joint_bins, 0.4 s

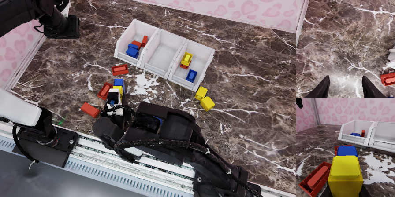R joints 84 136 55 65 67 14, 202 118 42, 95 27 -13, 27 -96 0, 31. L joints 2 83 65 -49 -6 -13, 336 334 151, 38 12 -92, 29 -96 0, 51. Camera -93 -75 714, 42 11 -90, 27 -96 1

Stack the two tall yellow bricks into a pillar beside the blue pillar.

128 128 128 128 128 128 81 128 128 128 128 128 128 144
